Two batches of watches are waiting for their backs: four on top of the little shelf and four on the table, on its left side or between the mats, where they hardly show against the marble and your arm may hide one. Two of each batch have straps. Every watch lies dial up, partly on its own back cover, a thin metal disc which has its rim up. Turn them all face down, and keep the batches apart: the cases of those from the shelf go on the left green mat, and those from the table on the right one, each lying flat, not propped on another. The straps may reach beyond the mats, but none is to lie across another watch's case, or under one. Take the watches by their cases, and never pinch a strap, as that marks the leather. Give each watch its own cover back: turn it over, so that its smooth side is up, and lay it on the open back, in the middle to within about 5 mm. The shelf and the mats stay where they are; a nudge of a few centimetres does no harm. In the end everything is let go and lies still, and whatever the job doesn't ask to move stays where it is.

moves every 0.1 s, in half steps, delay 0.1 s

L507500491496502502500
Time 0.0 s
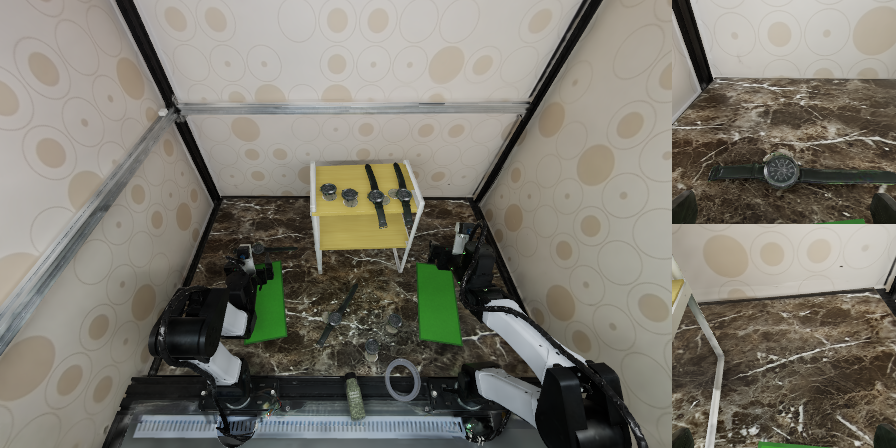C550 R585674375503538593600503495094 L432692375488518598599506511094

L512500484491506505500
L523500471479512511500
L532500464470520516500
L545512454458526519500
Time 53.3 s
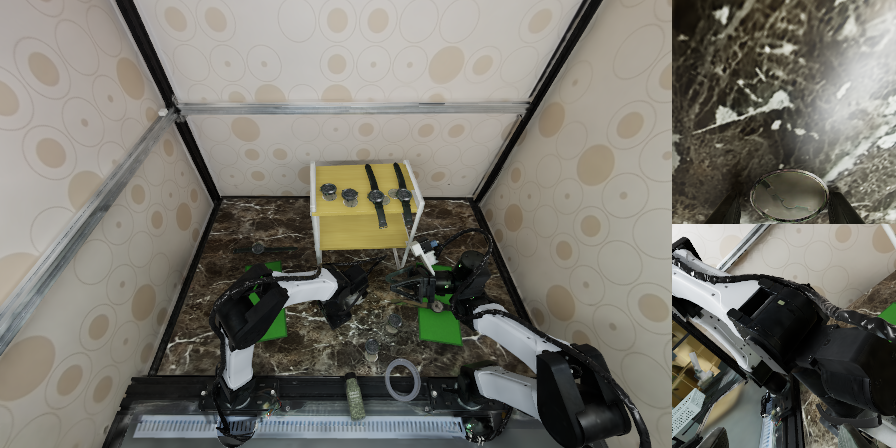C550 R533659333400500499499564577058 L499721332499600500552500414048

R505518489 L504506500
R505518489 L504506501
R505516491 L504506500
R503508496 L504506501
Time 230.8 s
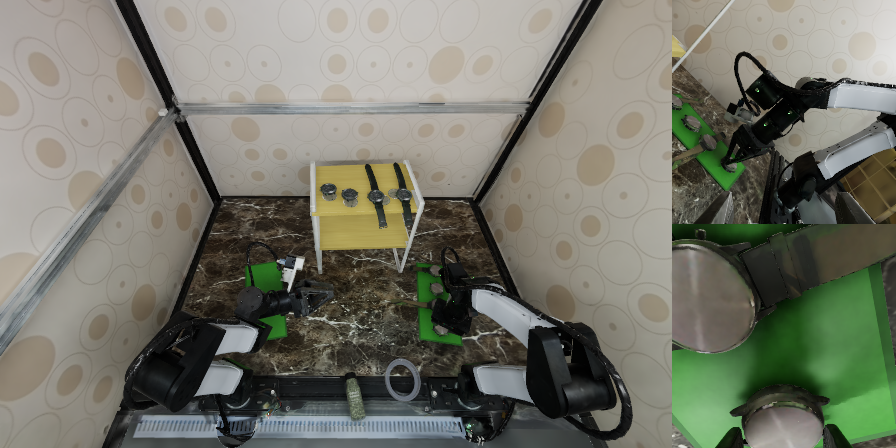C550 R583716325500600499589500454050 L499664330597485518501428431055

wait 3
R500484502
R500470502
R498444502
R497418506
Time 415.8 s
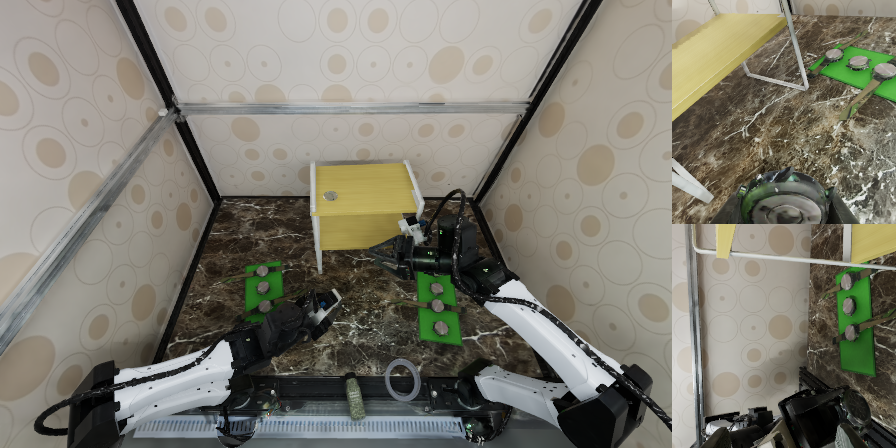C550 R521641344410535528538592509055 L497677329565540565560526424043

R487476542532498452500 L427558479452504538500
R487480544532498450500 L426554475452506538500
R488480546532498450500 L426546475454508536500
R488480548534498449500 L424546473454508536500
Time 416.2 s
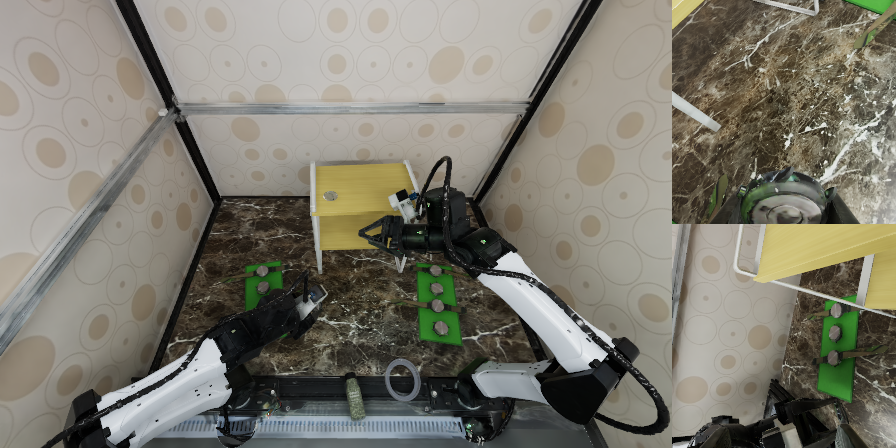C550 R516631351416544533553581527055 L483686329552564557560520422043

R488484550534498449500 L426546471454510536500
R488490552532498450500 L428544469456512534500
R498506536521498459500 L454526471468514522500
R497512541521498459500 L454522473468514522500
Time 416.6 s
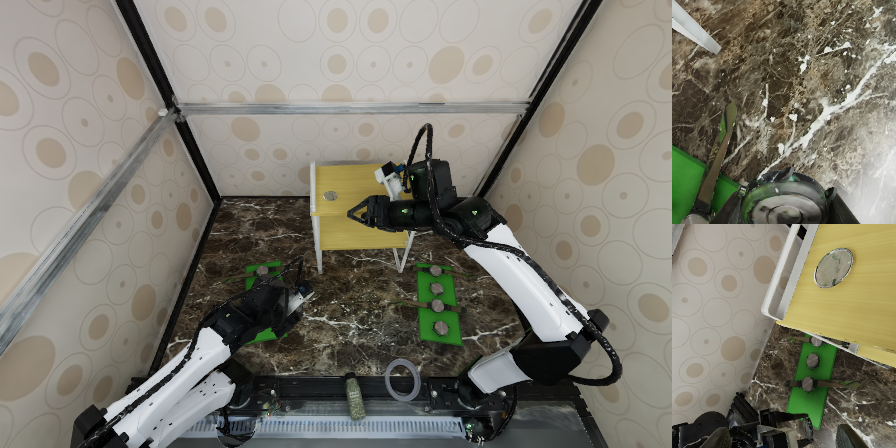C550 R510622359423550540563564543055 L470694328536583542559515420043

R493512545523498457500 L449520476468512522500
R493508539518498464500 L458510485474508517500
R491516543521498461500 L451516482472508520500
R495526545521498459500 L447520480468510522500
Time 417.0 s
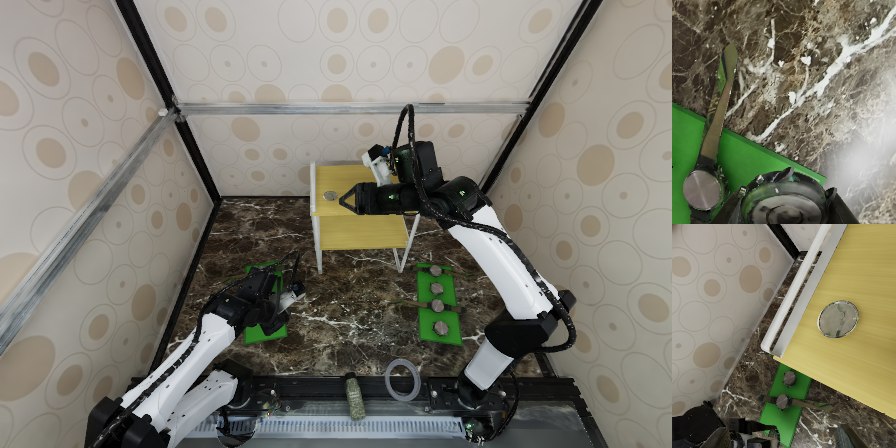C550 R507620366429554544570550551055 L462699327526592529556510418043

R497524539518500464500 L456512485474506517500
R495532541521498461500 L452514486472506520500
R499542538521498459500 L449518482469506524500
R502536530518498466500 L456510485474504521500
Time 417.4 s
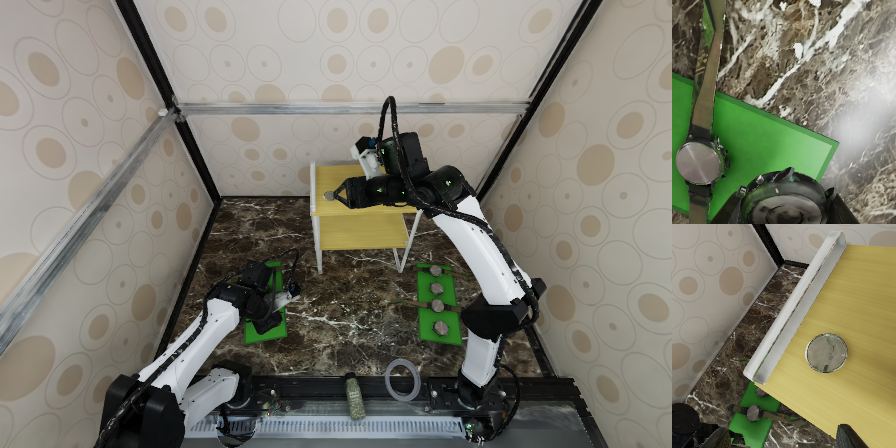C550 R503619373435557550574534558055 L454703326516597516555505416043

R502540530522498463500 L458512487473504524500
R501540528522498463500 L462510485475502523500
R501532526522498467500 L466510486474500521500
R499532526520500469500 L474512485482500514500
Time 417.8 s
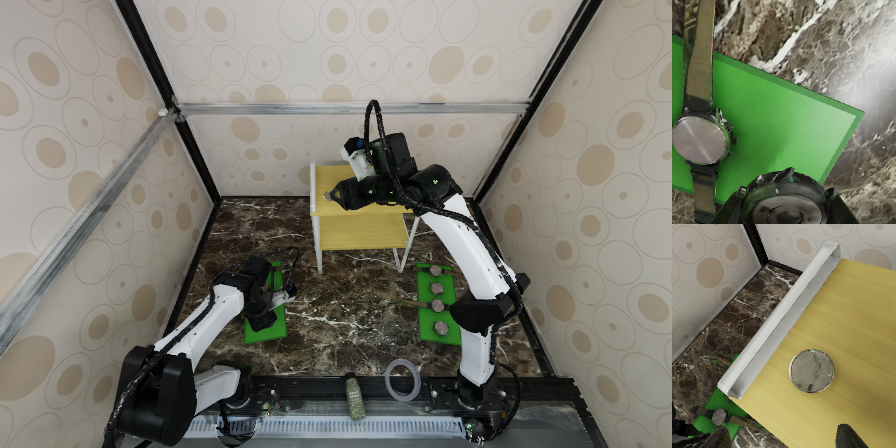C550 R502623376440559554575518564055 L448707326505600506554502416043

R503530526517500474500 L482512486485500510500
R501528524517502476500 L488512487489500505500
R499530524514502480500 L492514485489500505500
R497534525508502483500 L494516483488500503500
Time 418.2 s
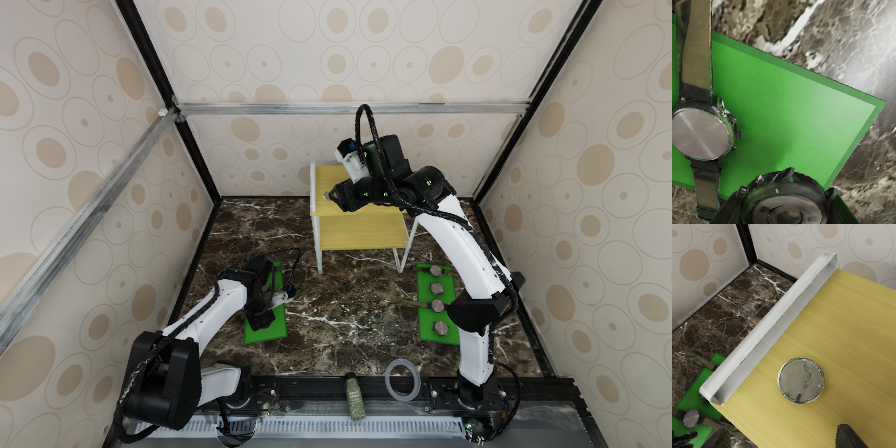C550 R501624378444559558575506566055 L447709327501600504553502415043

R497530523504502487500 L493518479488498501500
R497524523505502489500 L495522476488500501500
R497526521503504492500 L495520476488500501500
R498524518503504492500 L497514478488500501500
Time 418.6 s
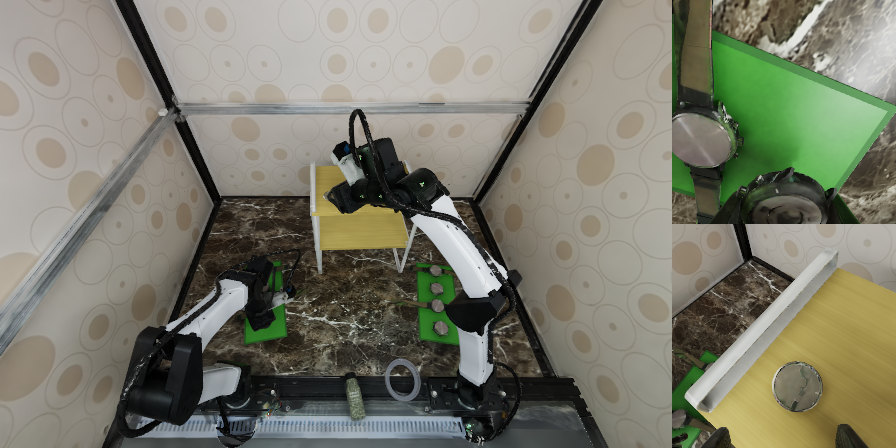C550 R500626379445559559575503567055 L446711327501600503553502416043

R500522514501504492500 L497510478488500501500
R501522512501504492500 L497506476488498501500
R501522510499504492500 L497506474488498501500
R501522510499504492500 L497506474488500501500
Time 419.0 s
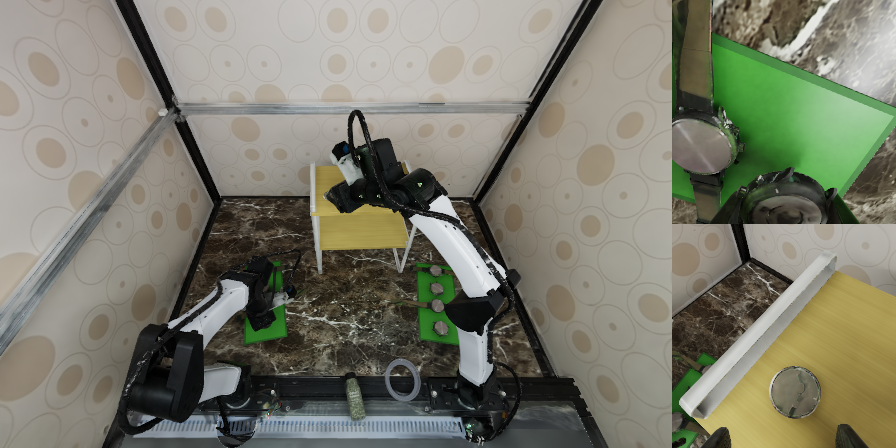C550 R500626380445559560575502566055 L446712328501600504553503415043

R501522510499504492500 L497506474488500501500
R501520508499502492500 L497504476488500501500
R503516506 L498502480490498501500
R502508502 L498502484492498501500
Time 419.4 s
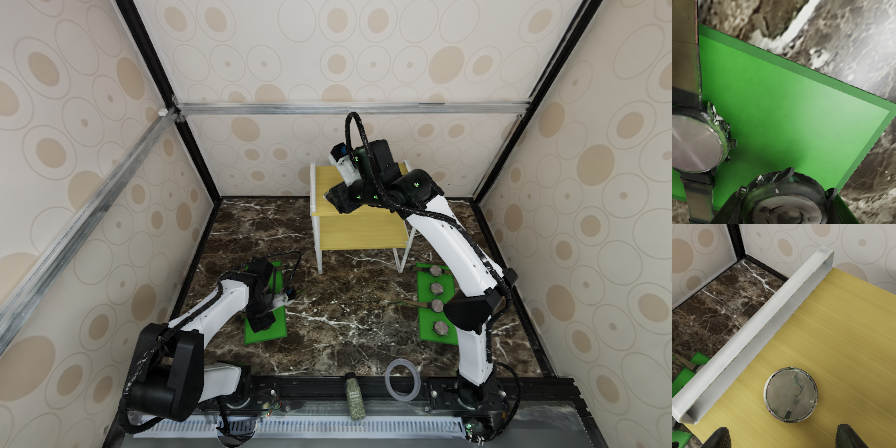C550 R500628381448560560576500565055 L446712326500600500553500415043

R504502500 L499500490
R504502498 L501500496
hold
hold
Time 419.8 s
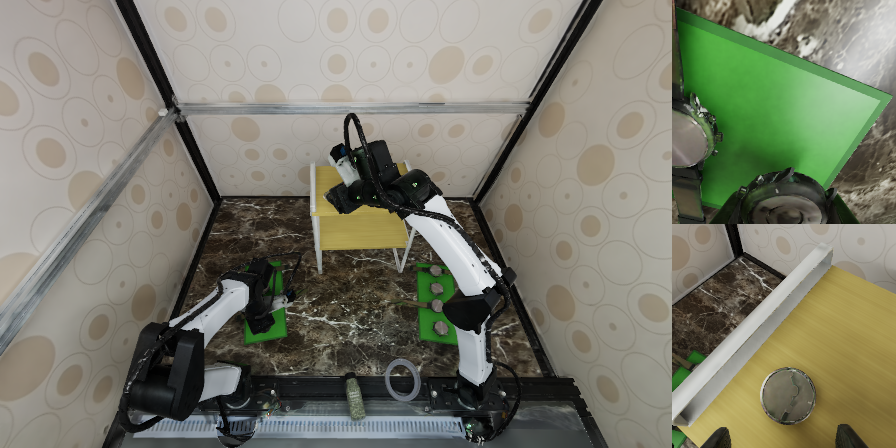C550 R500628382448560561576499565055 L445713324499600498554499416043

hold
hold
hold
hold
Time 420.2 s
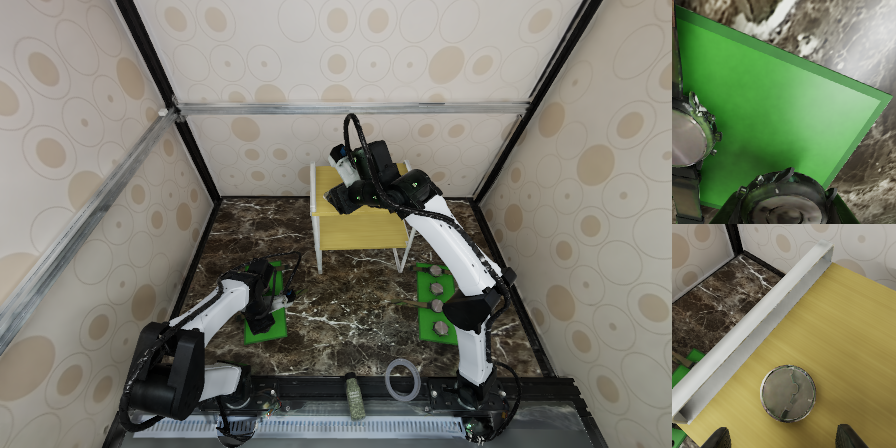C550 R500629381448561560576499565055 L445713324499600498554499416043

hold
R498502502 L500506502502502498507
R497506506 L500514502
R495512511 L500526502
R492518517 L502534504
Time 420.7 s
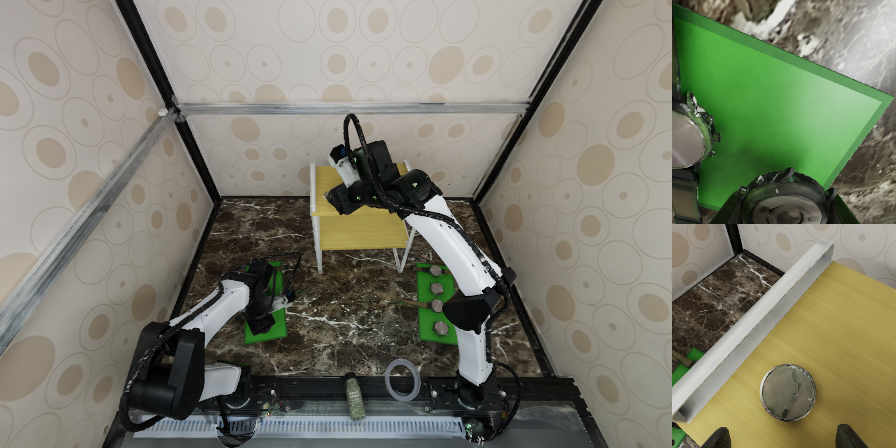C550 R500630381449562560576499565055 L445714324499600497554498416043

R489520522 L503532506
R487516524 L503526510
R483516526505500505500 L503514512506502497500
R483514526505500505500 L503508512506502497500
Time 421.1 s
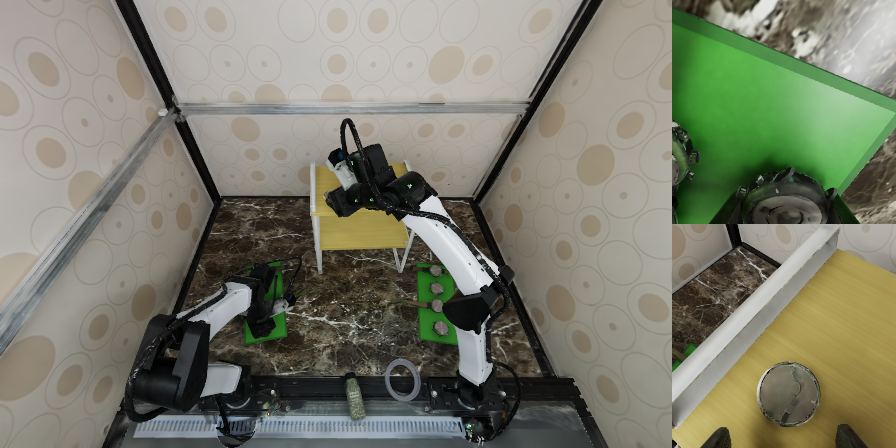C550 R499634382450563559576499566055 L445718323499600497554498416043

R487506524505500505500 L503504510
R487502524505500505500 L503504506
R487506522505500505500 L502504504
R486508520 L502504502
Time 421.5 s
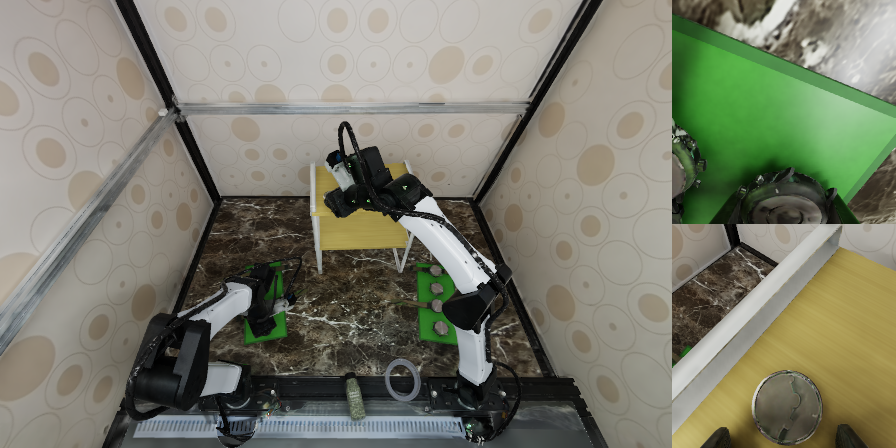C550 R498635384449562560576499565055 L445719324499600498554499416043

R486508520
R488512518
R490512515500500502495
R492512515500500502495
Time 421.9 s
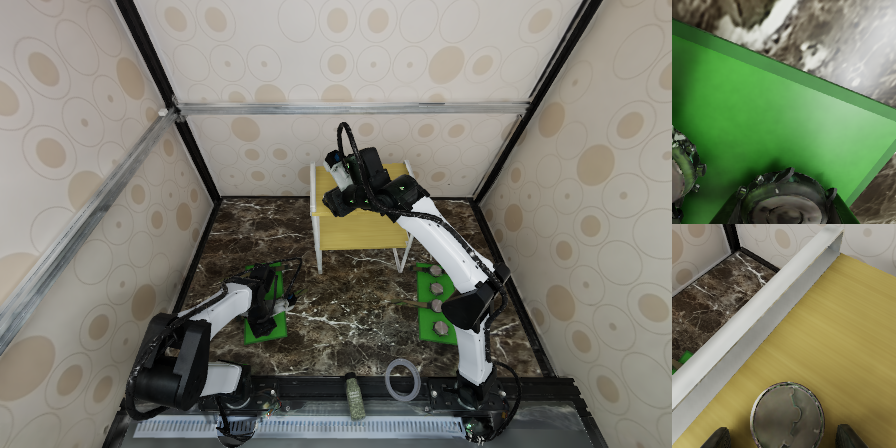C550 R497636385448561560576499565054 L446719324500600499554499416043

R494512513500500500495
R496512513
R496512513
R495510511
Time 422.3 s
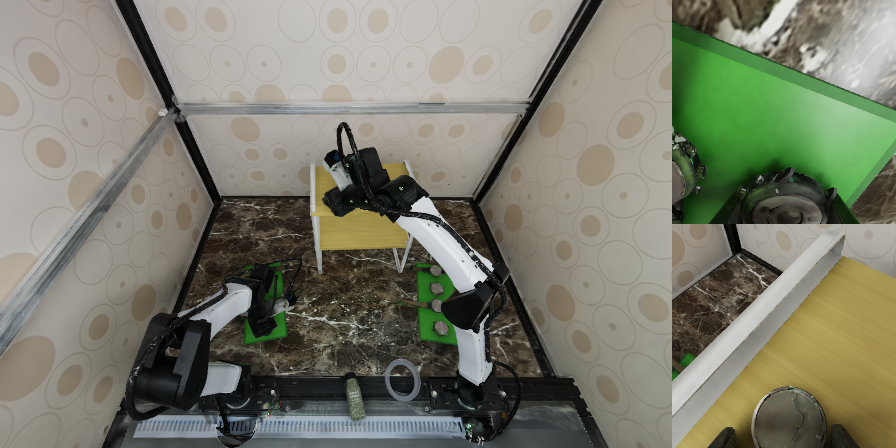C550 R496636386448560560575499566049 L446719325500600499553499415043

R497512510
R499510506
R500510502498500498495
R502510500496500499495
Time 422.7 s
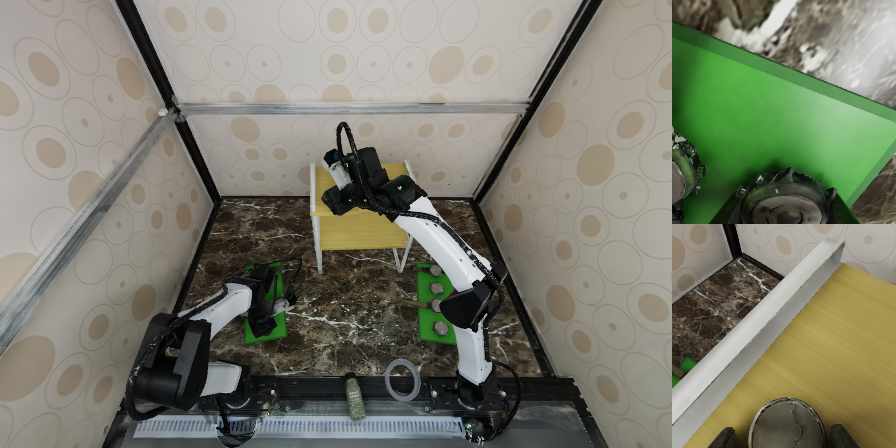C550 R496636387447559561575500566047 L446719325500600499553499415044

R502510500496500499494
R504510500498502498494
R504510500498502496494
R506510499498502496494
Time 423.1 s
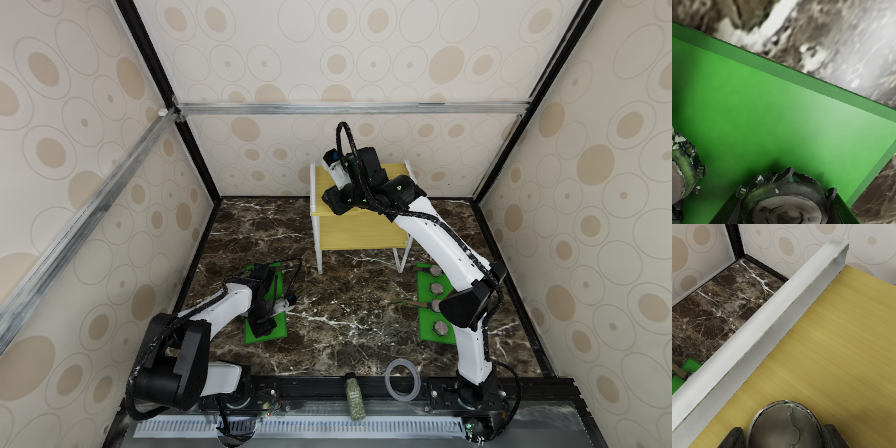C550 R495636387446559560575500566039 L446719325500600499553499415044

R506510499498502496494
R506510499498502496494
R506510499498502496495
R506510499498502496507
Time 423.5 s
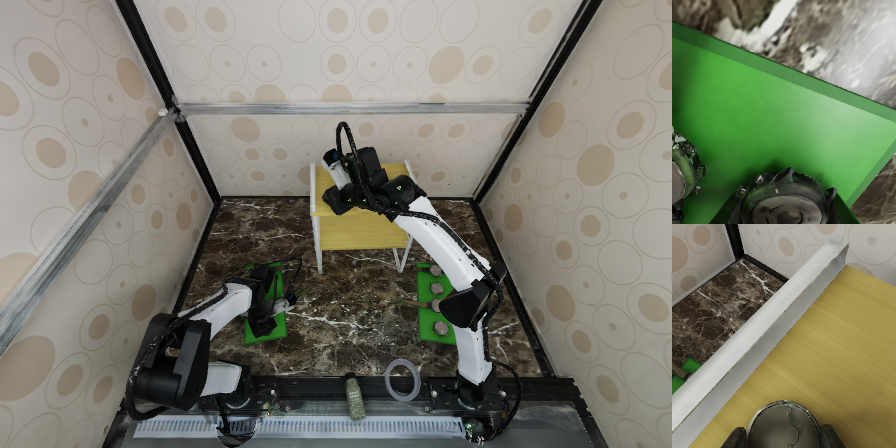C550 R495636387446559560575500566038 L446719325500600499553499415044

R506510499
R506510499
R504510498
R504510500
R504510500
R504508500
R504508500
R506508499
R504508500 L500498500500500500514
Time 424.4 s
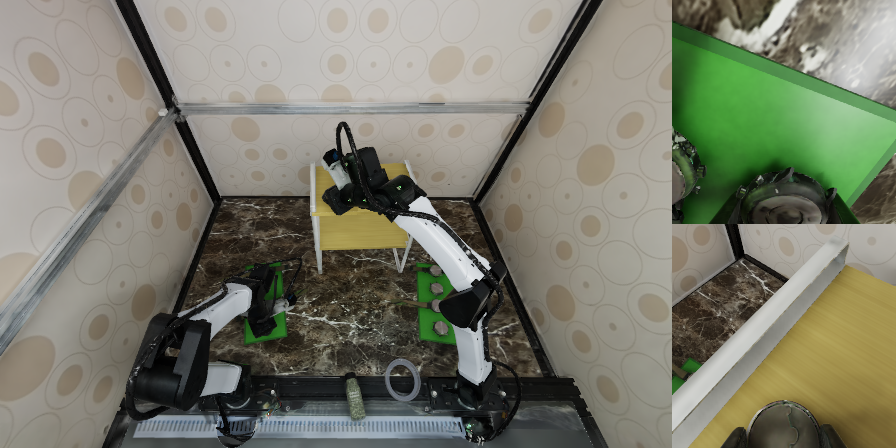C550 R495636387446559560575500566038 L446719325500600499553499415044

R504510500 L500500500500500500511
R504508500 L500500500500500500506
R504508500
R506508499
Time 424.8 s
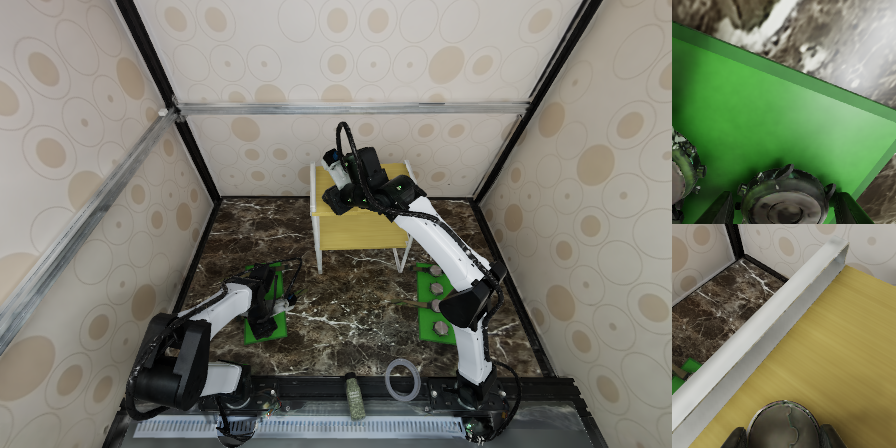C550 R495636387446559560575500566038 L446719325500600499553499415055

R504508498
R507498495500502498500 L500486500
R513488490500502500500 L500472500
R518468484504502503500 L502446502
R525448475507502505500 L505422509504500498500
R532422466509500511500 L527414521512502486500
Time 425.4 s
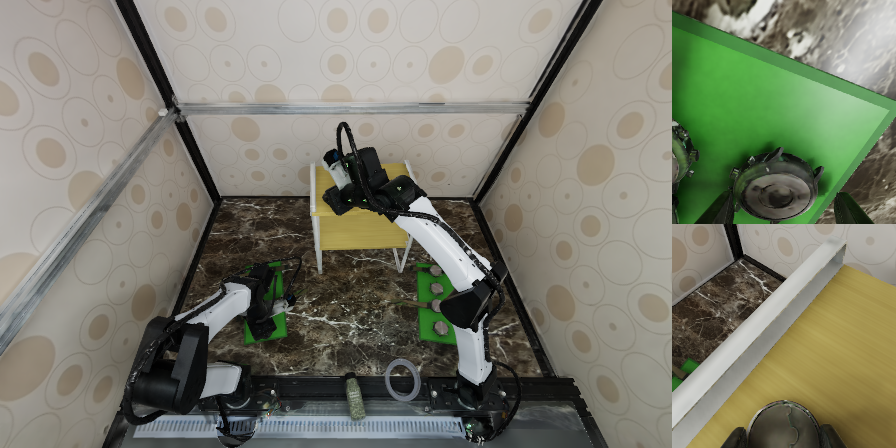C550 R496636387448559561576500565038 L446714324500600498553498415055

R533396458512498517500 L549420518515504476500
R533388441508496529500 L566426514518508466500
R527378428505496540500 L577428517521508459500
R516380438509496541500 L561442517518506468500
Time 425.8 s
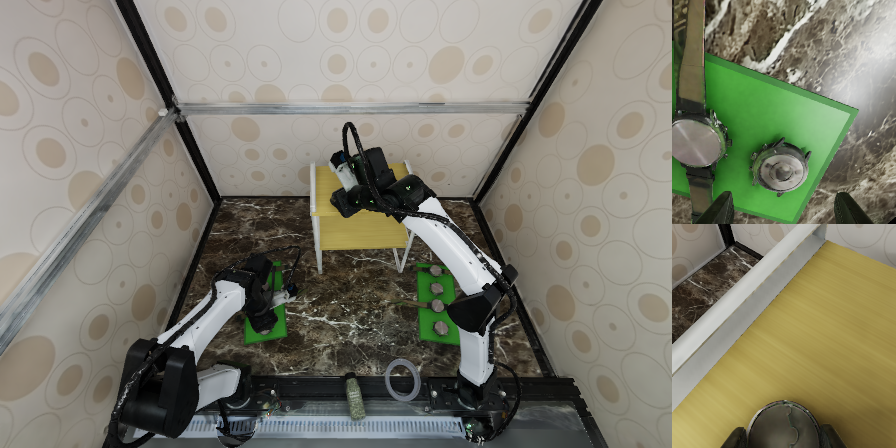C550 R503635382451564560578501563038 L452704326513599506551499414055

R510382434506496552500 L565438520522506463500
R508398433503496560500 L569432524525508459500
R509412428498496569500 L580418526530508452500
R506402431501496576500 L584408530536510447500
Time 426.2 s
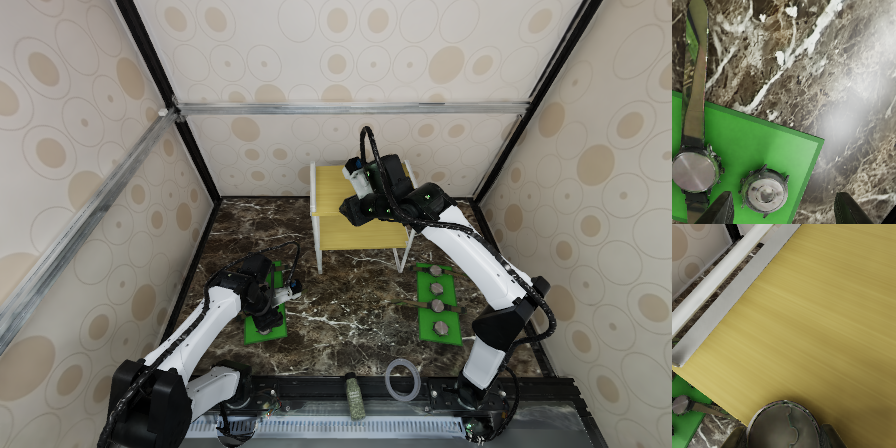C550 R508635372446563557580515559038 L460697326529595513548498412055

R504406435500496579500 L587404534538510445500
R501416439499494577500 L587400534538510445500
R497420446500494579500 L589398533540512445504
R496414448504494580500 L589394531539512443500
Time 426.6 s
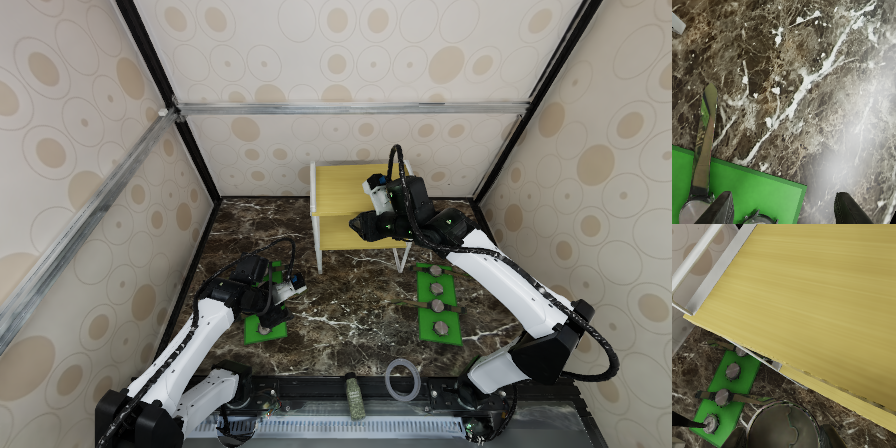C550 R514641363438558552578539550039 L470687328550583525545500411055

R496406448506494582500 L587392532539512443500
R496402450508494582500 L584394528539512441500
R496404454508494582500 L584396524537512441500
R496408454508492580500 L583394522539512441500
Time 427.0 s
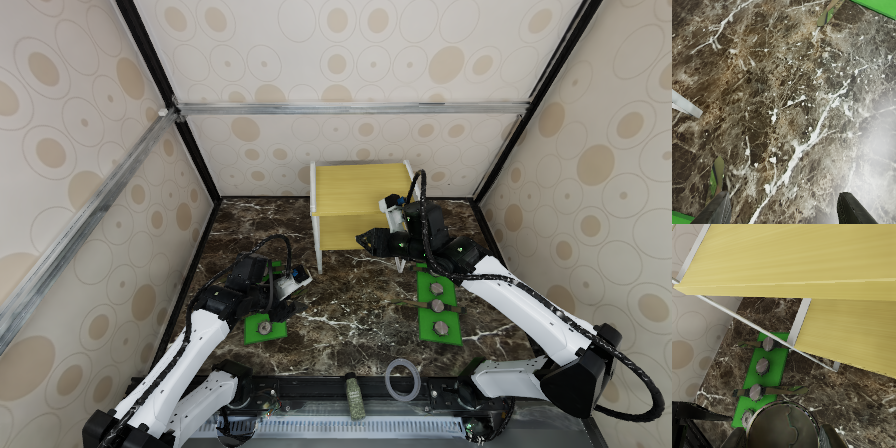C550 R518648356429548551569561539039 L480676331569565533541503409058

R490396467514490567500 L565410520533510456500
R488394469516490565500 L563404522535510455505
R490394469516490567500 L565398522536510451505
R492400469519490558500 L557410517531508460500
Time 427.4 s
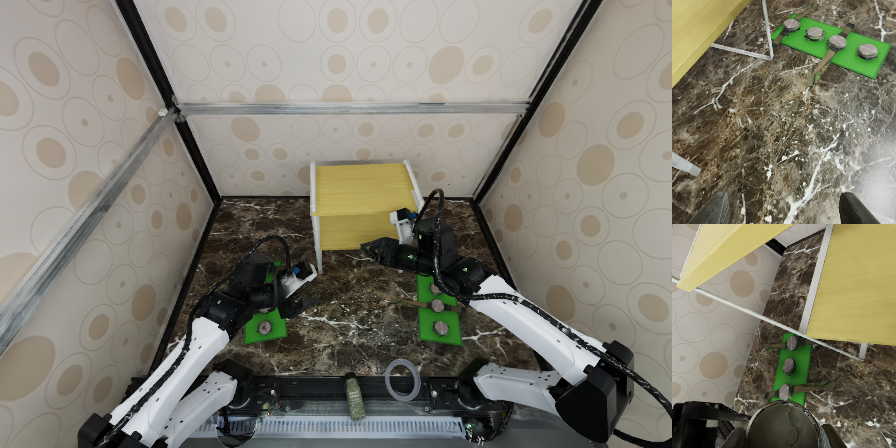C550 R520652352422538550557576530039 L489669333580548536539505408062

R492402469516490561500 L561402517535508455500
R490396471516492565500 L565390518538508451500
R493396473519490556500 L554404515535508457500
R495398472517492558500 L555402519537506455500
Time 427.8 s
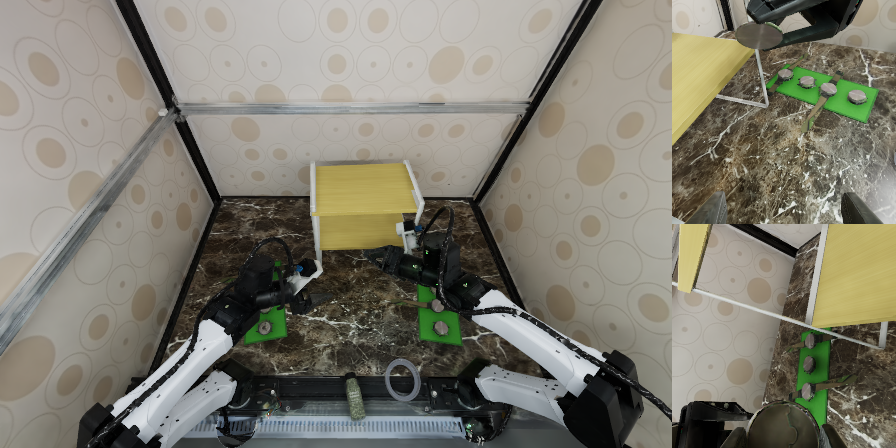C550 R522657350419531550546587521039 L497661334588531537536507407062

R495392472518492562500 L557400521539506453500
R495394472521490556500 L546412514535506459500
R495394472519490558500 L542410515534502464500
R493388475520492560500 L538410515530498468500
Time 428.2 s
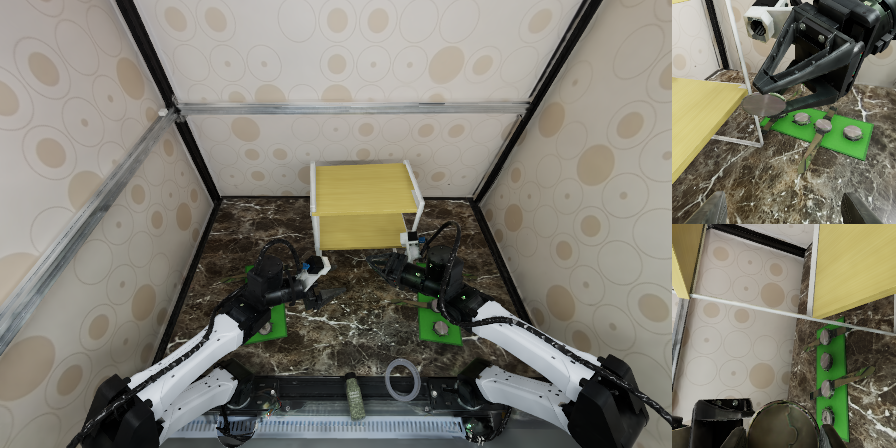C550 R522659348417522552533594513039 L504658336592517535534509406062

R495390472521492556500 L534416512529498472500
R495390472521492554500 L530428514523498477500
R495384474523492554500 L524428517522496479500
R495386474524492551500 L526430515522496481500
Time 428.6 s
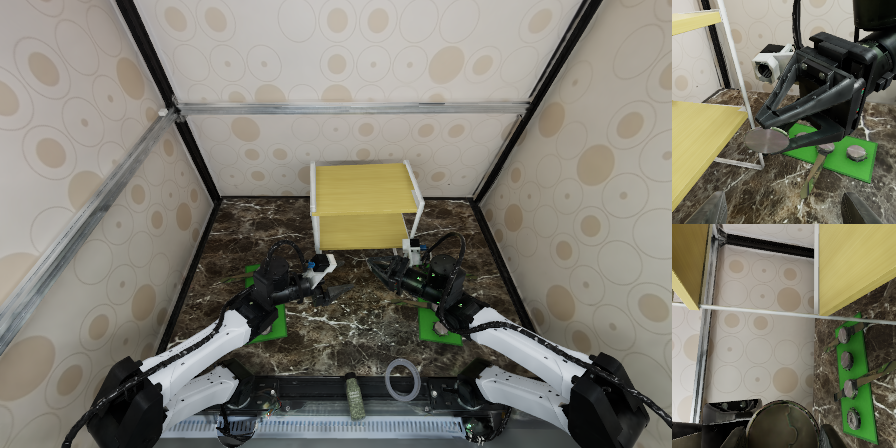C550 R523660348416513553519598505039 L509656337593512534533510406062

R495390472526492545500 L522428513522496483500
R493392475527492541500 L520420514522496481500
R493396475529492537500 L520418514522496481500
R493400475528492535500 L522422513522498481500
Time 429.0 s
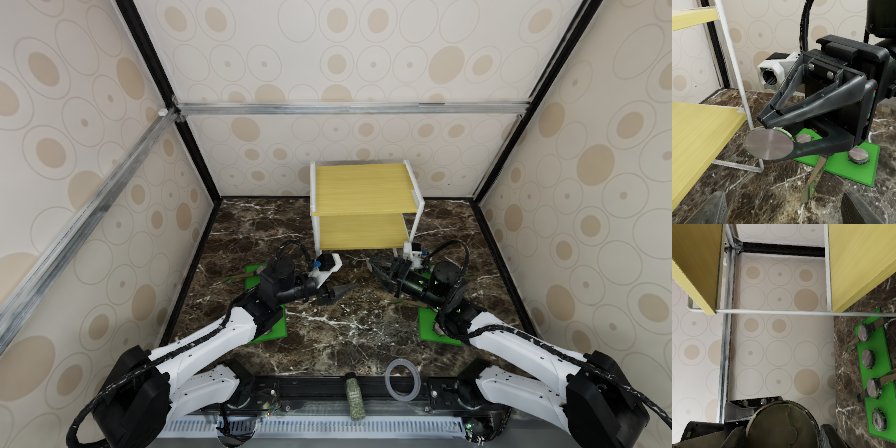C550 R523659347416506554509600503039 L512657338593512535534510406062

R491406475528492531500 L522426513520498483500
R491406475528490529500 L515426510520498483500
R491406477529490525500 L511424509520498481500
R493406479529490523500 L509426505520498481500
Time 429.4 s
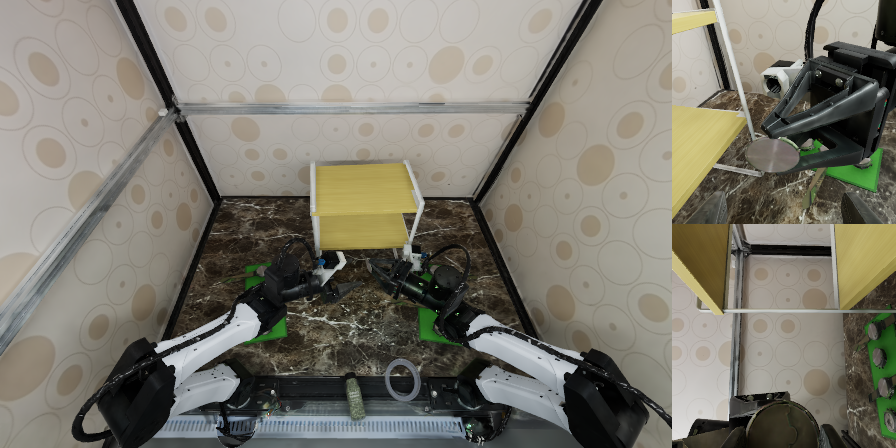C550 R523659346416503554505600502039 L513656339593512535534510406062

R493408479529490523500 L507428505520498481500
R493408479529490523500 L507428505520498483500
R493408479529490523500 L507430505520498483500
R494414481529492521500 L506436503518498484500
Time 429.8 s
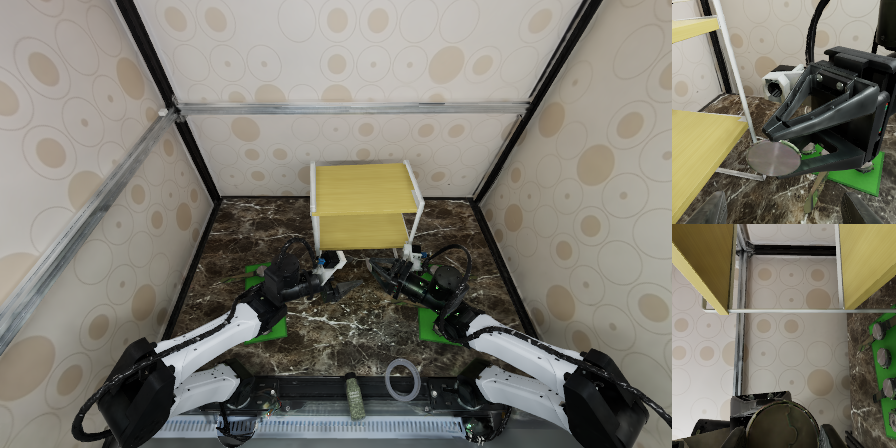C550 R522657346416501554503600503039 L514653340593509535534512407062

R496422482526494517500 L502452502515498488500
R499434488522496513500 L500472502509498493500
R501448494517498510500 L498484502505500495500
R500466498511498507500 L500490500
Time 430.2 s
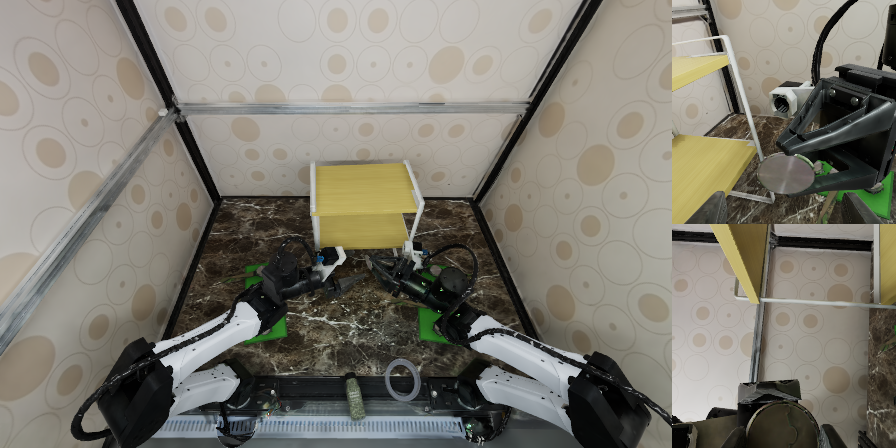C550 R522649344415491551496599512039 L515648340593502537536516408062

R500484500506500503500
hold
R500504504
R500506504
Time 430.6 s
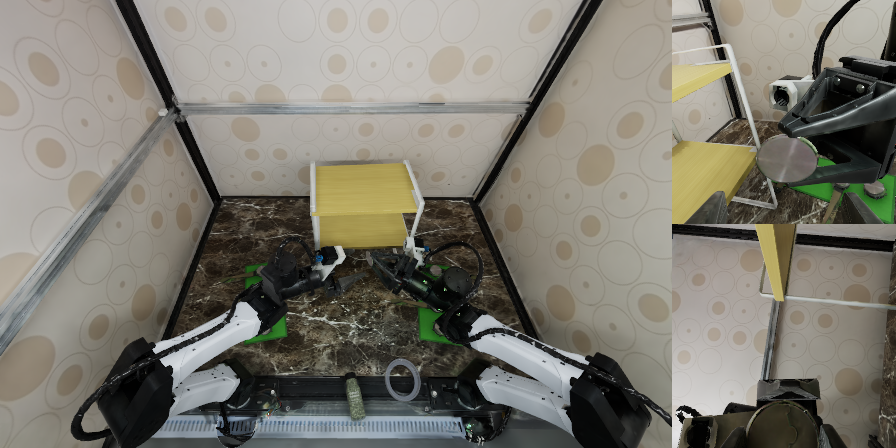C550 R522646343415487550494599515039 L515647340593501537536517408062

R500506504
R500506504
R500506504
R500506504
R500506502
R500506502
R500506502
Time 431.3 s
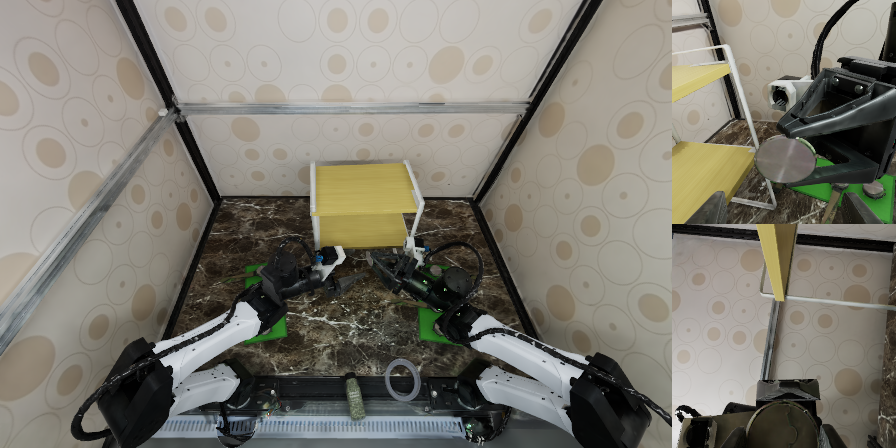C550 R522647343415488550495599515038 L515647340593501536535517408062

R500506502
R498506500
R498504500
R500504500
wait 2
L504502501
L511500505
L519500510
L526502511
L521502509
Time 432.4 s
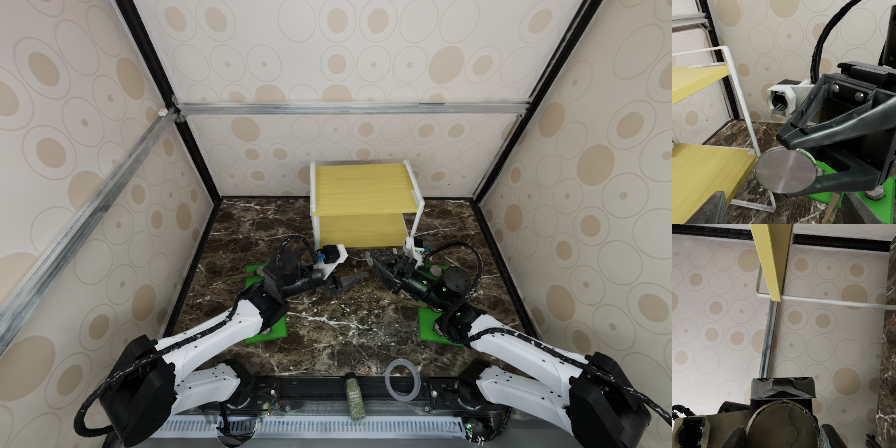C550 R521647343414488550495599515038 L517647341594502535534516407062

L517498510
L515494510504496500500
L517494510504496500500
L513494508504496500500
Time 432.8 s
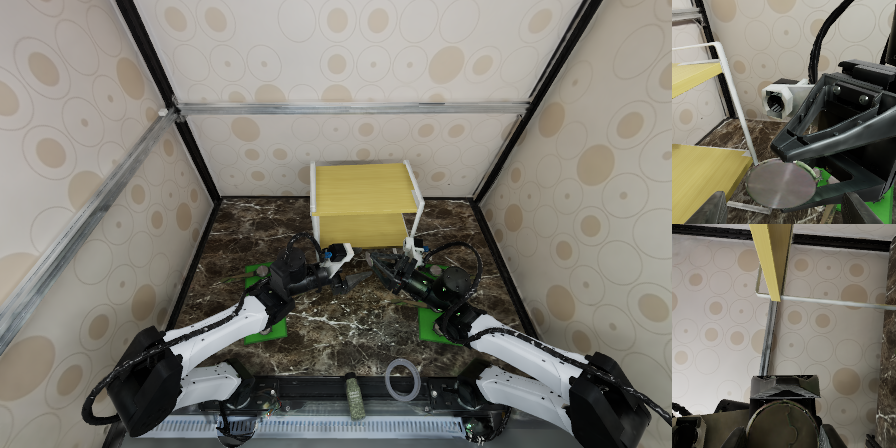C550 R521647343414488550495599515038 L520647342594503535534516407062

L511496509504496500500
L511496509504496498500
L511496509504496498495
L507496507504496498495
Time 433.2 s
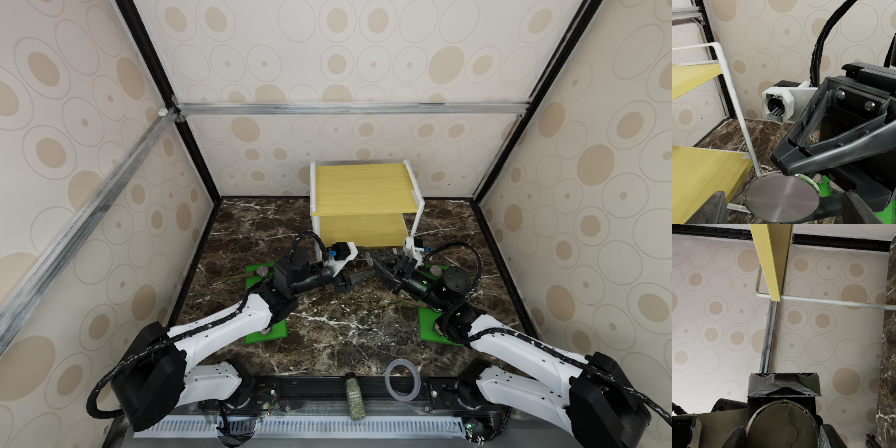C550 R521647343414488550495599515038 L521648342594504535534515407061

L503492506506496497494
L500488504506496497500
L502490504506496497500
L502490504506496497500
